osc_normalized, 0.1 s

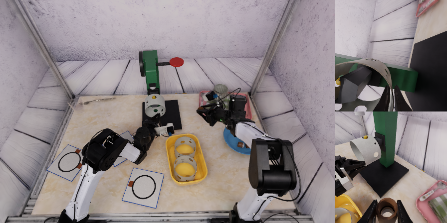R 457 -205 195, 63 70 -34, 75 -66 1, 26. L 499 3 103, 93 -36 4, -4 -20 -98, 5. Camera -133 -49 875, 65 0 -76, -2 -100 -2

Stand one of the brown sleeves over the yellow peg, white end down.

[0.051, 0.129, 0.019, 0.081, -0.040, 0.089, 0.75, -0.001, 0.003, -0.009, 0.000, 0.000, 0.000, 1.00]
